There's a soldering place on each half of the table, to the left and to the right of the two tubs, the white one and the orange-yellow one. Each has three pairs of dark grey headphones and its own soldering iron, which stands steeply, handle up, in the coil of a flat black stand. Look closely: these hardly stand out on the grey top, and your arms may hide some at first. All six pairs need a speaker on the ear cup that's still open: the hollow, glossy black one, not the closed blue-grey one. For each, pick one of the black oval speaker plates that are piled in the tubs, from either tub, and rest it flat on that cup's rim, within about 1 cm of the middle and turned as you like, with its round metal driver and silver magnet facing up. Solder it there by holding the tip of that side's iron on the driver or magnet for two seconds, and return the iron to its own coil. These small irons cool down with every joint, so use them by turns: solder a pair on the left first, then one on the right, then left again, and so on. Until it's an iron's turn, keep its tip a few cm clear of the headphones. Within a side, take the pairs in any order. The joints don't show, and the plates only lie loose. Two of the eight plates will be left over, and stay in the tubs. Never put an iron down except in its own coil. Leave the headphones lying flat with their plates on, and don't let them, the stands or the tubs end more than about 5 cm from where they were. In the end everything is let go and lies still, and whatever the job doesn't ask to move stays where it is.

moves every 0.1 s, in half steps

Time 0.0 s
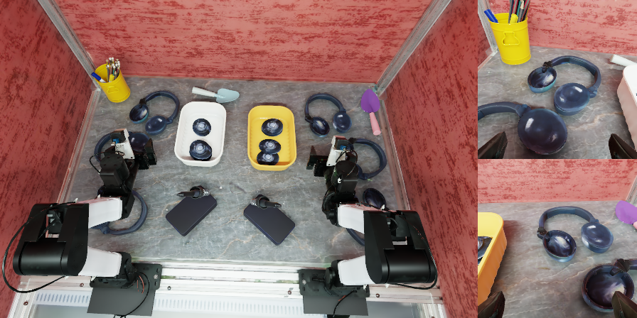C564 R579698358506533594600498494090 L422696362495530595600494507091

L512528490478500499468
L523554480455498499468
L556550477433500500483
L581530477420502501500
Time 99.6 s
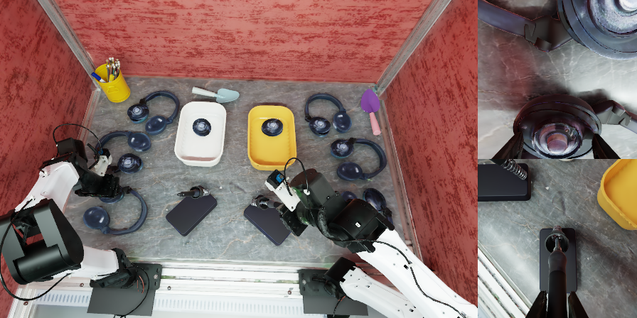C564 R532673302463586535568500573016 L400715326500599511600500496061

R490506506 L498496500
R488512510 L498480502507500504500
R485518513 L495464503513500507500
R483526515 L497430505526500512500
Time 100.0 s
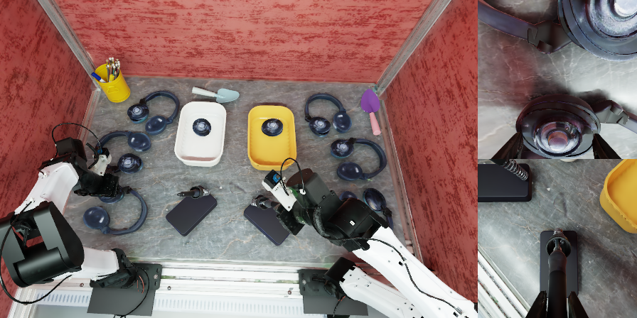C564 R531676302462586534567500574016 L400712326499599514600502496061

R482528519 L501404506536502514500
R484528519500500498490 L522392492536508512473
R483528521 L546396477529514506473
R486524515500502498490 L583410455515524497485
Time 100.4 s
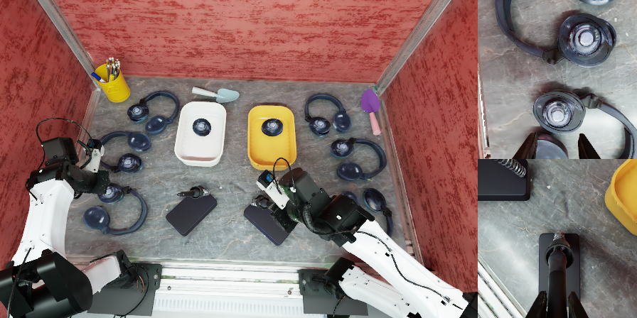C564 R528681304463587532567500574016 L403695327493594535599510493035

R489522512498502498490 L608420444506532491500
R494510509 L626422437501538488500
R499506506 L631422434501538486500
L633422433499538485500
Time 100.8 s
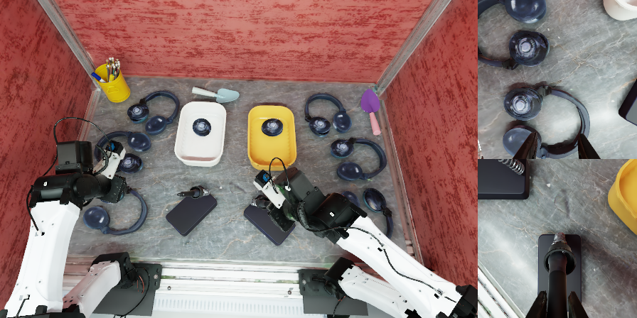C564 R527683305464588532567500575016 L424681320506592540595507469035

L631424432499536487500
L632422436501534488500
L627422442503534488500
L613432453504528489500
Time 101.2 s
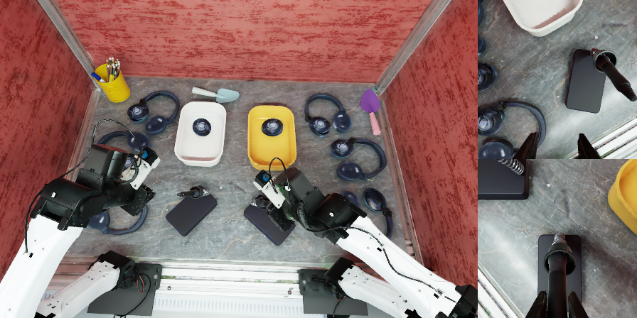C564 R527683305464588532567500574016 L449668310525589537582501443035

L601444467504524491500
L576472482503514495500
L557486494505510497500
L525502505504500501500
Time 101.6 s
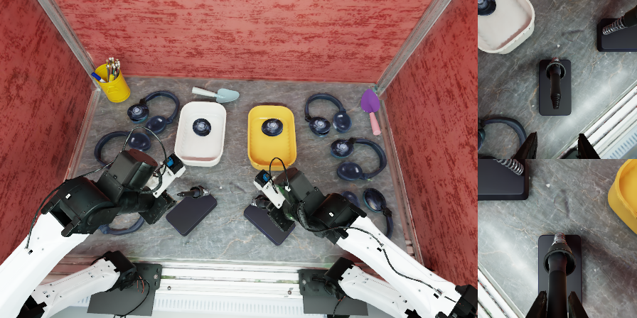C564 R527683305464588532567501574016 L463664305533589532573498431035

L510500512506496499500
L501498515506494499500
L499498514508496500500
L497498512508496502500
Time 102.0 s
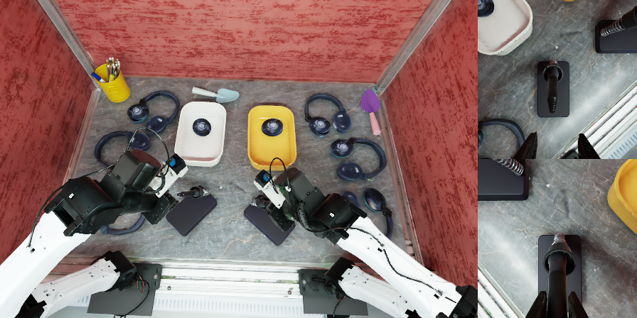C564 R527683305464588532567501574016 L464664305533589532573497432035

L497498512506496501500
L497500512506496501500
L497500512506496501500
L498500510506496501500
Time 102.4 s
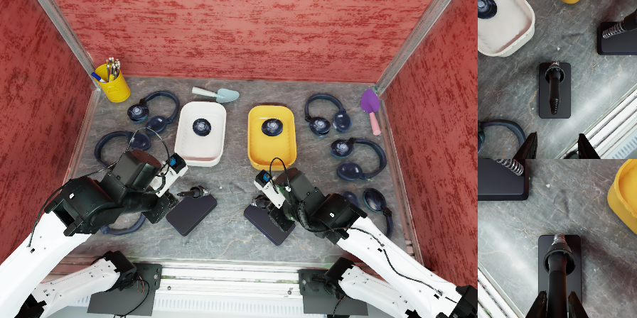C564 R527683305464588532567501574016 L464664306532588534573499432035

L496500507
hold
hold
hold
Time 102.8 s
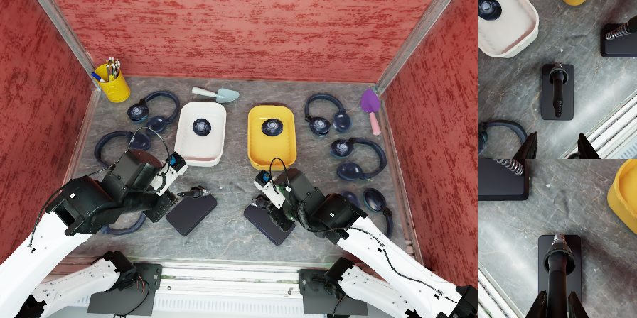C564 R527683305464588532567501574016 L464664307532588535574500433035

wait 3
R498500500500498500519 L507504508503500497500
R500500500500498500519 L515510516505500495500
R500500500500500498516 L525532528508500493500
R502502498 L533546538508500493500
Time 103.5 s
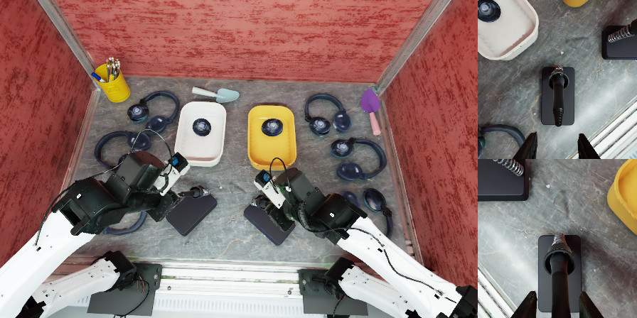C564 R527683305464588532567501574033 L465668308532588536574500433035

R508496493498500498500 L534564540508500493500
R513492488497500495500 L536568543507500495500
R526470475 L531564537505500497500
R536448467497500497500 L526554532502500498500
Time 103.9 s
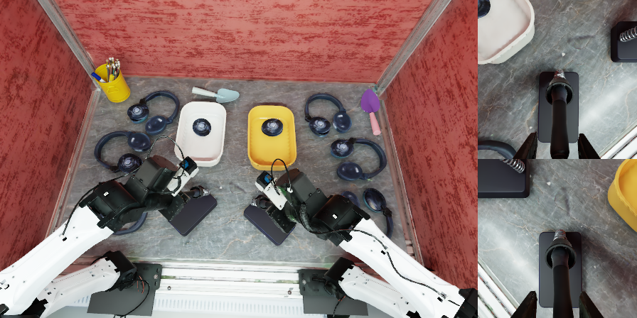C564 R529681304464588532567501574033 L468681312532588536574500433035

R538412467502502502500 L520532523
R539394470503504505500 L513520515500500498500
R516398499503510503500 L508510510
R496410528500514502500 L505508507
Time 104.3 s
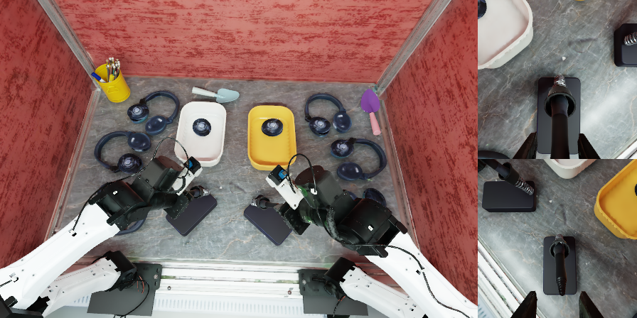C564 R531662302458582539568500573033 L470684314533587537574501433035

R474448574496522499525 L503508503
R464478611492528498525 L502506500
R476518638491532496513 L502504500
R487530655496534499500 L502504502
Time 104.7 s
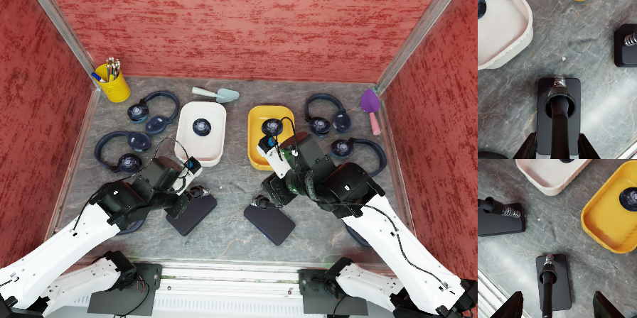C564 R526660319466585539577502564057 L470684314533587537574501433035

R507536659500534502500 L502504500498500502465
R512542662502534502500 L502502500498500502465
R517550665500534502500 L500498500500500502484
R518558663498534502500 L498496500500500502485
